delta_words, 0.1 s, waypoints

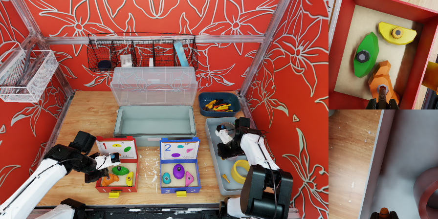R 265 796 395, -21 95 21, 94 15 29, 9. L -257 759 291, 35 93 11, 27 0 -96, 15. Camera 877, -1 76 64, 100 1 0

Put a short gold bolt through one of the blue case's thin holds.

R right 6 up 26 away 2 tipaway 2 close 9 L right 1 away 1 cw 1 close 15
